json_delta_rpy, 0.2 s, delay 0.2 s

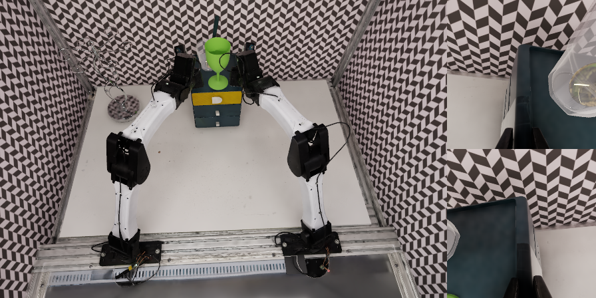R 585 -96 232, 84 11 -53, 1 -98 -20, 15. L 581 82 231, 84 -12 -53, 1 -97 23, 15. Camera -165 7 971, 50 -3 -87, -5 -100 0

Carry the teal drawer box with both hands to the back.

{"right": {"position": {"x": 0.0, "y": 0.9, "z": 3.5}, "rotation": {"roll": -0.1, "pitch": 0.0, "yaw": 0.2}, "grip": 0.40}, "left": {"position": {"x": 0.2, "y": -0.6, "z": 3.4}, "rotation": {"roll": -0.1, "pitch": -0.2, "yaw": 0.0}, "grip": 0.40}}
